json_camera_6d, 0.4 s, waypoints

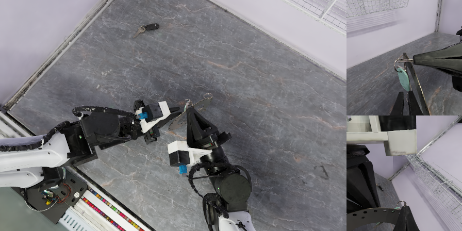R 42 -4 590, -43 -90 7, 64 -36 -67, 2. L 4 -8 633, 91 -31 28, 35 93 -12, 6. Camera 769, 0 -27 -96
{"right": {"position": [0.042, -0.004, 0.590], "rotation": [-0.630, 0.248, -0.736, 0.644, -0.363, -0.673], "gripper": 0.002}, "left": {"position": [0.004, -0.008, 0.633], "rotation": [0.219, -0.209, -0.953, 0.354, 0.927, -0.122], "gripper": 0.006}}

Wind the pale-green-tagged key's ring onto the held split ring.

{"right": {"position": [0.043, 0.001, 0.615], "rotation": [-0.638, 0.181, -0.749, 0.640, -0.416, -0.646], "gripper": 0.000}, "left": {"position": [-0.004, -0.011, 0.612], "rotation": [0.144, -0.185, -0.972, 0.378, 0.918, -0.119], "gripper": 0.007}}
